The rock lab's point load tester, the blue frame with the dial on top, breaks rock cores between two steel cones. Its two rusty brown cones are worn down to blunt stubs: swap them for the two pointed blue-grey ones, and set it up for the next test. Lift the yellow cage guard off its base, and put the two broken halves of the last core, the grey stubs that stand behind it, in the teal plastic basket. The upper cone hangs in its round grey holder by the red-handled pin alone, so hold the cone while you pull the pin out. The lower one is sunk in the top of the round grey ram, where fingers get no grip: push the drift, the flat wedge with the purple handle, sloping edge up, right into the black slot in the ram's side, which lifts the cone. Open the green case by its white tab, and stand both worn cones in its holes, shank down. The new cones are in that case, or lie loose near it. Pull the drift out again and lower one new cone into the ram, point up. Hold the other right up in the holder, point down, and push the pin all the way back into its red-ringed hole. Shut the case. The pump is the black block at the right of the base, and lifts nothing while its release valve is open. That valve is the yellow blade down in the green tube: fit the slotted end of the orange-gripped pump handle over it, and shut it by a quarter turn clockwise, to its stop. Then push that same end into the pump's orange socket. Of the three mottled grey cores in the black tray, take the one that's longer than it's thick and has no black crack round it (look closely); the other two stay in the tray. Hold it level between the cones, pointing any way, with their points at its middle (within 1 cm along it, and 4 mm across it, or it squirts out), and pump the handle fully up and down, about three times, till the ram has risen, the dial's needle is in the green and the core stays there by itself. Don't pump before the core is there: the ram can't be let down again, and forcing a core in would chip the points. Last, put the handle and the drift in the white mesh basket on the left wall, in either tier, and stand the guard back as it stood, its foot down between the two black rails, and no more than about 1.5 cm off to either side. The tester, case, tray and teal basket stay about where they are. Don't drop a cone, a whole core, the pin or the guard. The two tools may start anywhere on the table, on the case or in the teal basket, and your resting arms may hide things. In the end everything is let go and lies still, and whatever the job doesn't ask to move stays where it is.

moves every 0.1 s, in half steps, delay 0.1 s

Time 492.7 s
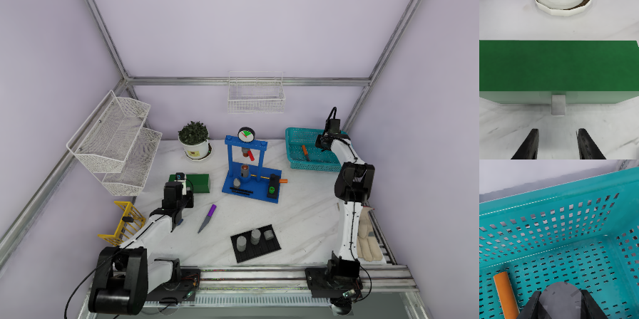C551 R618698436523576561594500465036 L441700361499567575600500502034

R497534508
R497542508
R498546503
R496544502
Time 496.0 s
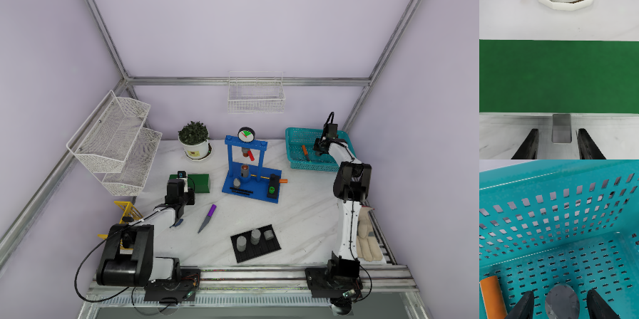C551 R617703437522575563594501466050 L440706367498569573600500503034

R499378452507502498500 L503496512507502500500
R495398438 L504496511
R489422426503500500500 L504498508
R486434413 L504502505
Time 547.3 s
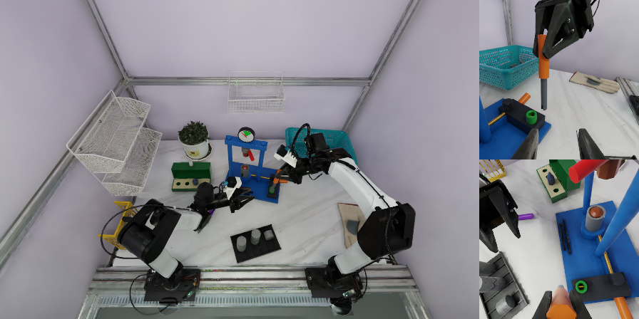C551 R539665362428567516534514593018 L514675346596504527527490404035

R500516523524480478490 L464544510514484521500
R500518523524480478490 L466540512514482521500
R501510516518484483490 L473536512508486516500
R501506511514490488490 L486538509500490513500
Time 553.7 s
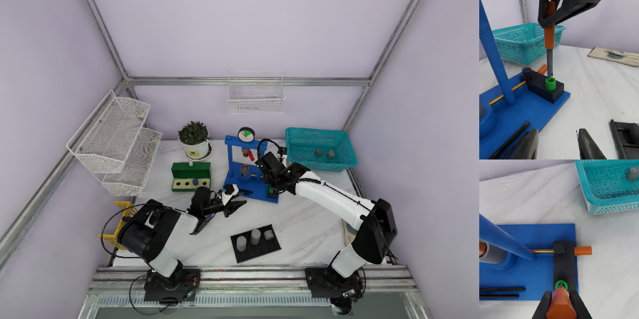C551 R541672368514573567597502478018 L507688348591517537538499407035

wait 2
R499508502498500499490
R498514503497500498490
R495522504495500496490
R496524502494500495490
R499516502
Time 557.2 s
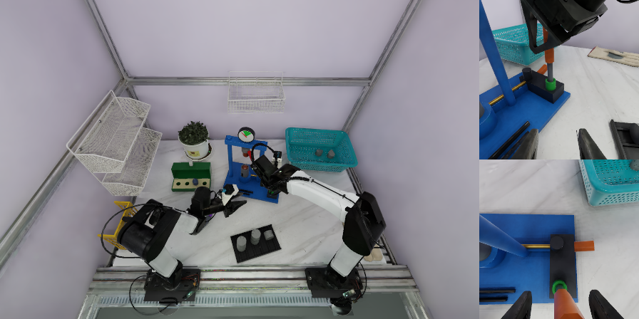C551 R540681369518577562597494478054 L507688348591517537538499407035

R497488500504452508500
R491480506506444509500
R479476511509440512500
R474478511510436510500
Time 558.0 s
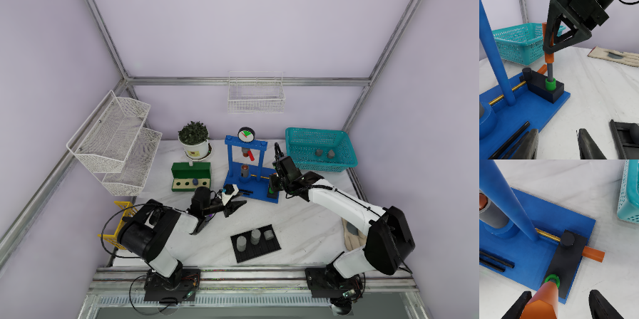C551 R543682368488578561598498522054 L507688348591517537538499407035

R468478503510430507500
R469480501510430507500
R473480499510430507500
R472480497510430507500
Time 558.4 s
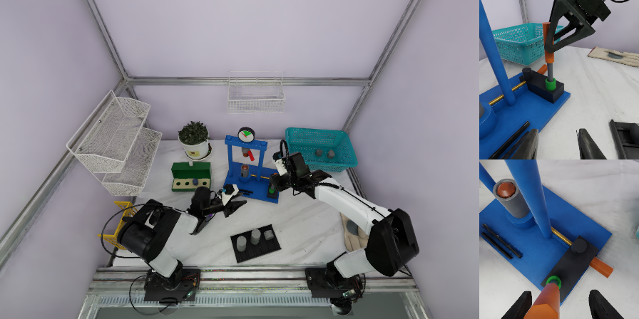C551 R542681369470578555588500547054 L507688348591517537538499407035

R471480495510428507500
R471482495508428506500
R471484495505428506500
R472486494505428506500
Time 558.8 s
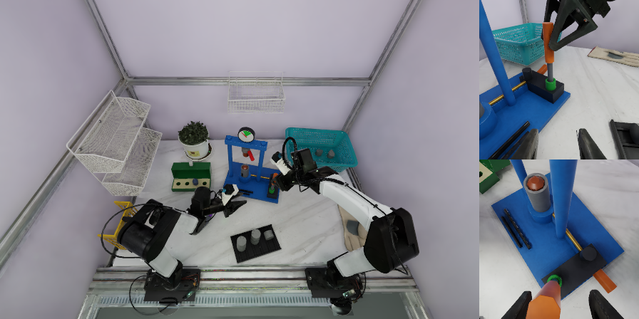C551 R542680369455577546571500570054 L507688348591517537538499407035

R476488489504430505500
R477488485504430505500
R479488484502430507500
R481490483501430508500
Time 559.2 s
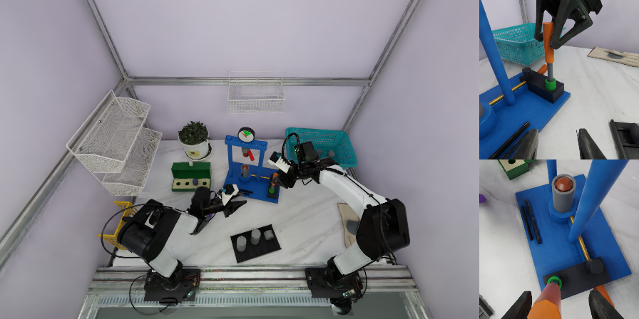C551 R541680369444577531548500588054 L507688348591517537538499407035

R483494482501446508500
R483494479500464510500
R484492478500476510500
R485490486500484510500
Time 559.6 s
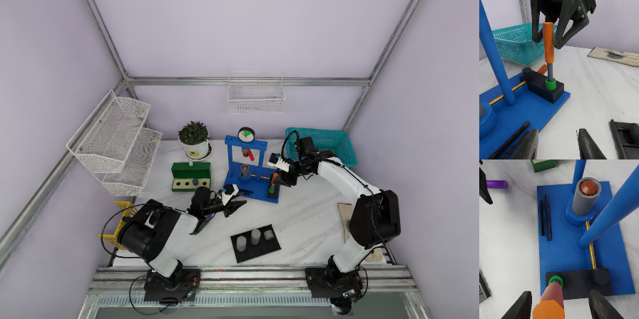C551 R540680368439577519529500596054 L507688348591517537538499407035

R488490493501488508500
R488488496501492508500
R488490499500494507500
R492492501499496504500
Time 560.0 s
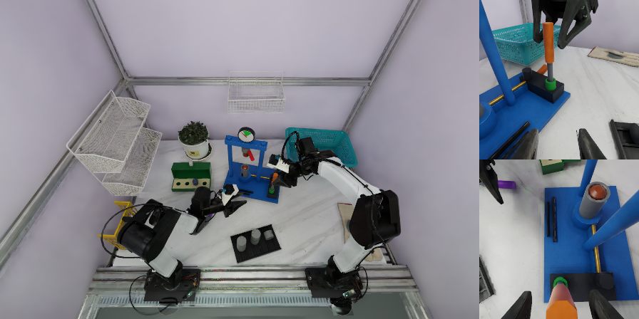C551 R539679367437576516524500597054 L507688348591517537538499407035

R496498502
hold
hold
hold
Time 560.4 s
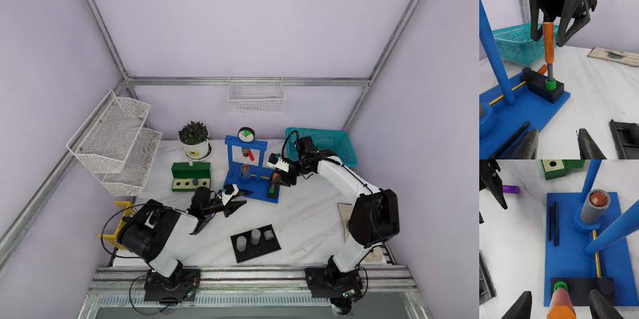C551 R538678367435575515522500597054 L507688348591517537538499407035

hold
hold
R503502500500502500460
R503502500500502500460
R503502500500502500465
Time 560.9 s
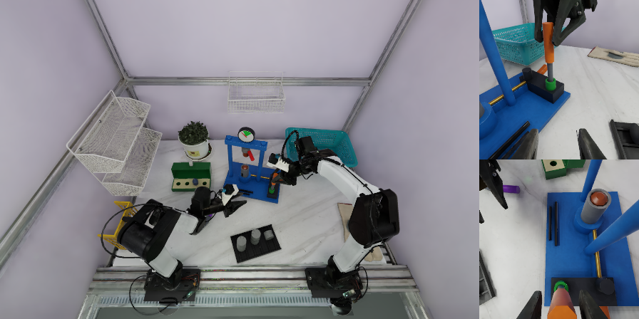C551 R538678367435575515522501597036 L507688348591517537538499407035

R501502498500500500483
R501502498500500500483
R500502500500500500484
R500504500500516503490
R500508500502532504490
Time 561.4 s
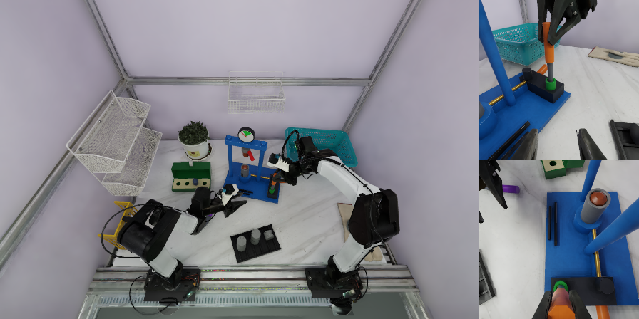C551 R538678367435574515523501597018 L507688348591517537538500407035

R502508501500546503490
R501506506500554500490
R498506509497558498490
R498508509496560499490
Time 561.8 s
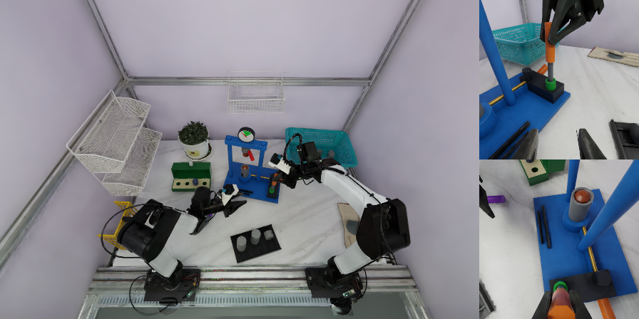C551 R539678367437572529541499591018 L507688348591517537538500407035

R500508510496562499490
R501508508496564499490
R503508510496564499490
R503508510496564502490
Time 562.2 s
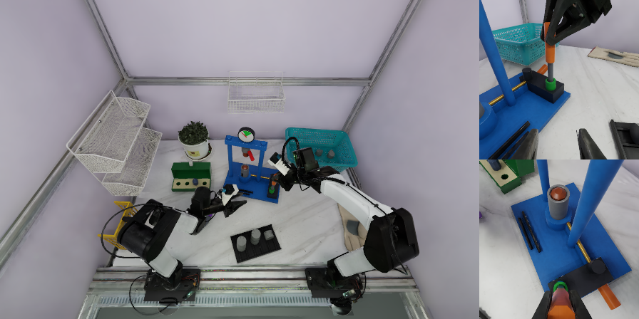C551 R539678368448573545564499577018 L507688348591517537538500407035

R504508508496564502490
R504508508498564503490
R505508506499564502490
R506508505500564503490
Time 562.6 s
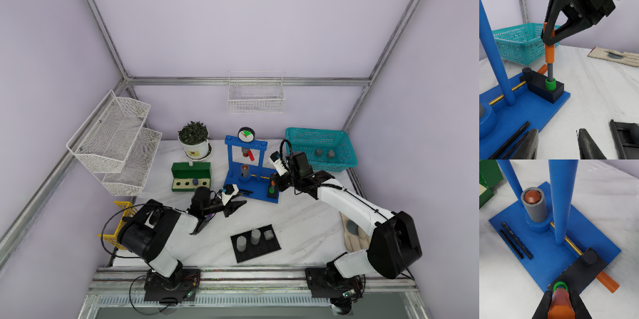C551 R539678368463574557583499556018 L507688348591517537538500407035

R506508505500564503490
R508508506499564504490
R508508506499566504490
R508508506498566503490
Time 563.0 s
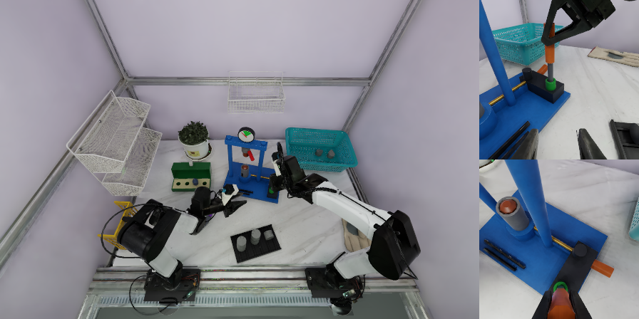C551 R539678368480573565595499530018 L507688348591517537538500407035

R506508505499566502490
R508508503499564502490
R509508502500564503490
R509508502500564503490
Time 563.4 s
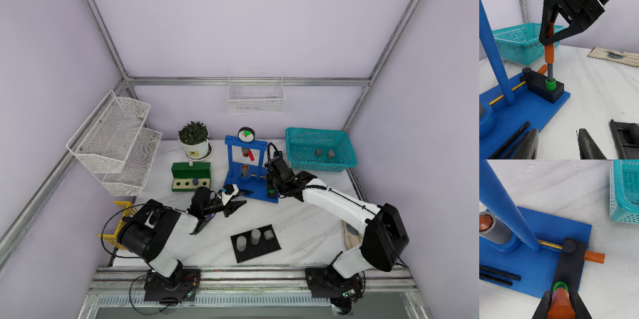C551 R540678369499574567600499502018 L507688348591517537538500407035

R507508500500564503490
R507508498502564501490
R507508498503564502490
R508508496503564502490
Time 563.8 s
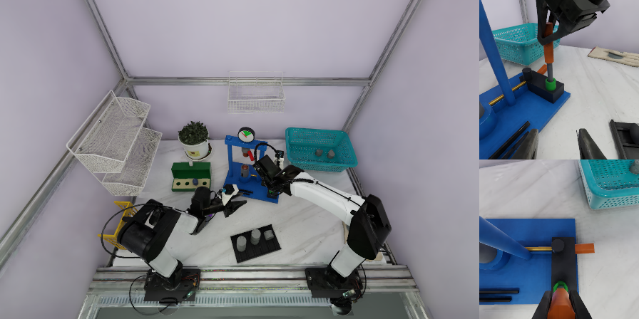C551 R540678369518575564597498474018 L507688348591517537538500407035

R508508496503548502490
R505508496506532502490
R508508496506512505490
R506506499506496505490
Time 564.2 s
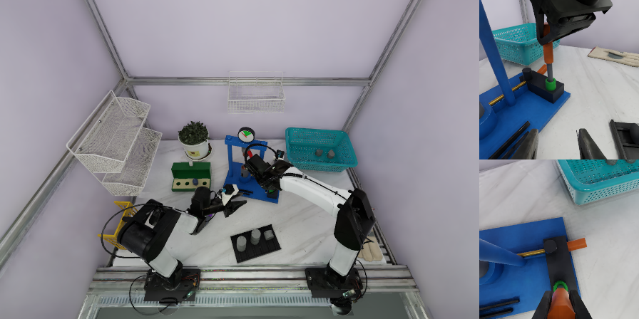C551 R540678369529575560591497459018 L507688348591517537538500407035

R506508499506496505490
R503508500
R500508503
R502508501
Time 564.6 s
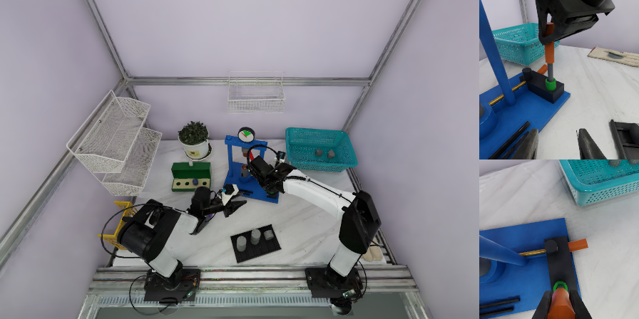C551 R541678368526574562592499462018 L507688348591517537538500407035

R502508501
R500508503
R500508503
R500508503
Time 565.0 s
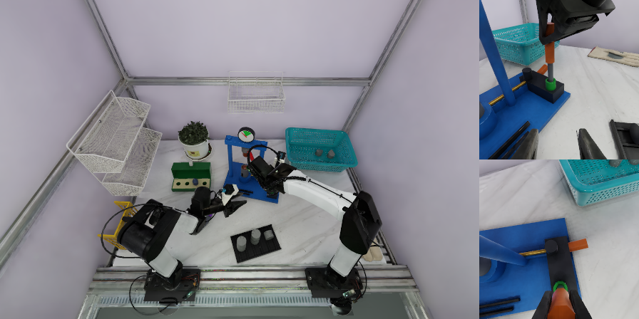C551 R541678368526573563592500462018 L507688348591517537538500407035

R500508503
R500508503
R500508503
R500508503
R500508503
R503470500504500505490
R505434496508498509490
R505418496508496509490
R504404495510494507490
R508384496514494511490
R515366494518496516490
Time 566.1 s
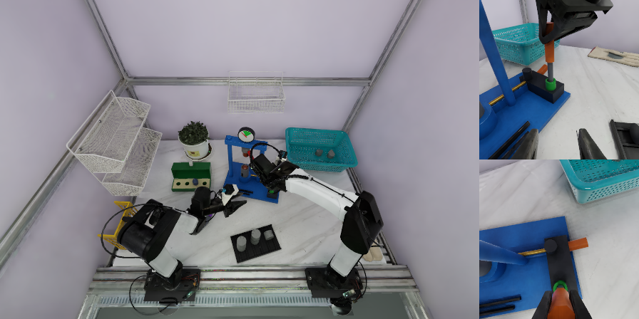C551 R541678369524576560592502462018 L507688348591517537538500407035

R535364497525496529490
R552362497531498542490
R547364498535500537490
R560368503539502538490
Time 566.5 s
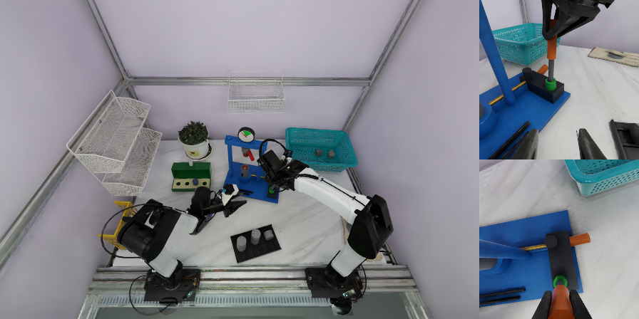C551 R545674368512580559592513463018 L507688348591517537538500407035

R568414510532502537490
R577478511520498536490
R573492516518494539490
R539474518521490531490
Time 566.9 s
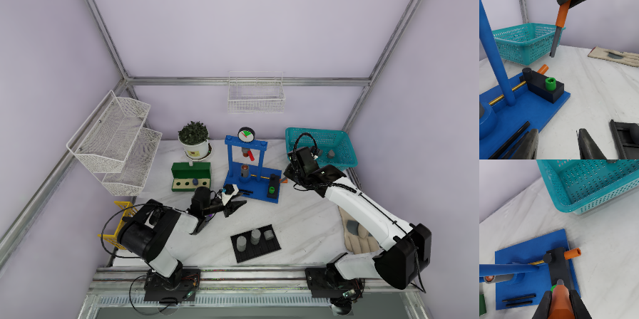C551 R560667367501574567585535460018 L507688348591517537538500407035

R531462522527488533490
R535464524529486535490
R538472519525488529490
R545476520527490531490
